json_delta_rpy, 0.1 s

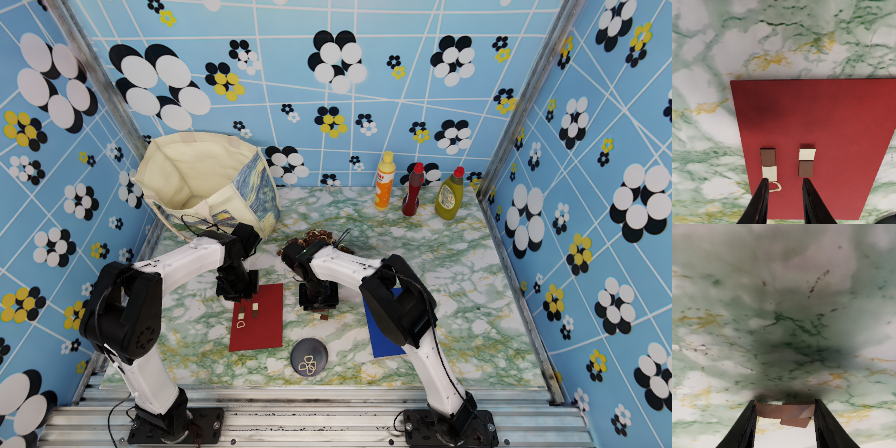R 287 -6 18, -2 -1 -100, 7 -100 1, 40. L 298 200 56, -1 1 -100, 9 -100 -1, 24. Camera -120 -60 886, 63 1 -77, 1 -100 -1

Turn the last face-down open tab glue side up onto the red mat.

{"right": {"position": {"x": -0.2, "y": 0.0, "z": -0.9}, "grip": 0.38}, "left": {"grip": 0.26}}
